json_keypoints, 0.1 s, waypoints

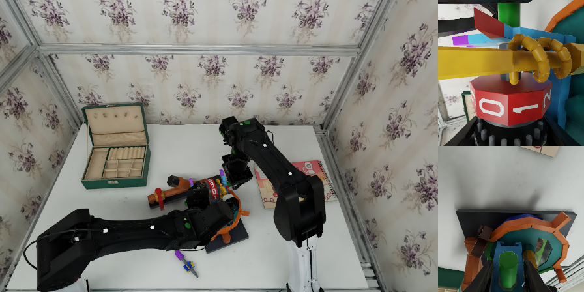R 348 -121 139, -3 10 -99, -93 -36 -1, 33. L 303 -16 136, 90 4 -43, -42 -15 -90, 69. Camera -113 -62 867, 65 -1 -76, 0 -100 2
{"right": {"points": [351.6, -133.4, 258.6, 372.3, -111.5, 139.4, 322.9, -130.3, 139.1]}, "left": {"points": [194.6, -21.1, 187.9, 284.3, -22.5, 96.6, 321.5, -9.0, 176.2]}}

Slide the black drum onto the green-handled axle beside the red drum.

{"right": {"points": [355.7, -141.8, 264.9, 376.3, -120.1, 145.6, 325.6, -138.7, 145.7]}, "left": {"points": [195.2, -20.9, 188.6, 292.6, -19.1, 114.5, 313.3, -11.8, 157.8]}}
